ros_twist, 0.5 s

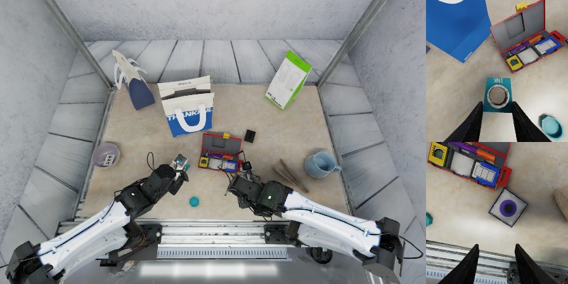R 138 -132 104, 28 5 -96, 21 -98 1, 56. L 222 139 103, 63 -29 -72, -56 -81 -16, 44. Camera 0 0 850, 43 0 -90, 0 -100 0

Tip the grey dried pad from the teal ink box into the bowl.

right_twist: {linear: {x: -0.027, y: 0.141, z: -0.033}, angular: {x: 0.00, y: 0.03, z: -0.11}}
right_gripper: {position: 0.057}
left_twist: {linear: {x: 0.053, y: 0.203, z: 0.025}, angular: {x: 0.41, y: -0.01, z: 1.01}}
left_gripper: {position: 0.000}
